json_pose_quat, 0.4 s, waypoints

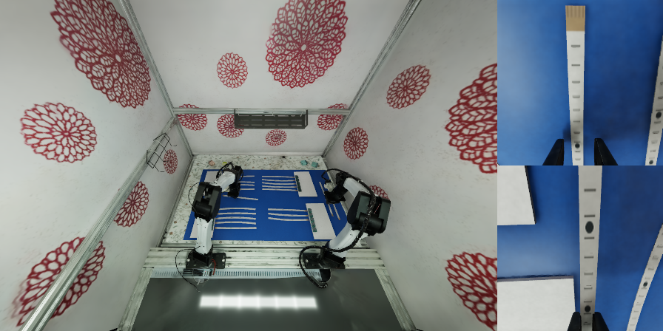R 308 -429 48, 0 -1 -100, -3 -100 1, 8. L 370 177 23, 0 -1 -100, 99 -15 0, 23. Camera -94 83 881, 65 0 -76, 0 -100 0
{"right": {"position": [0.308, -0.429, 0.048], "rotation": [0.003, 1.000, -0.014, -0.002], "gripper": 0.008}, "left": {"position": [0.370, 0.177, 0.023], "rotation": [0.004, 0.758, 0.652, -0.002], "gripper": 0.023}}

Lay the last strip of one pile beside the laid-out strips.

{"right": {"position": [0.245, -0.306, 0.071], "rotation": [0.004, 0.929, 0.370, 0.001], "gripper": 0.004}, "left": {"position": [0.370, 0.182, 0.014], "rotation": [0.003, 0.755, 0.656, -0.002]}}
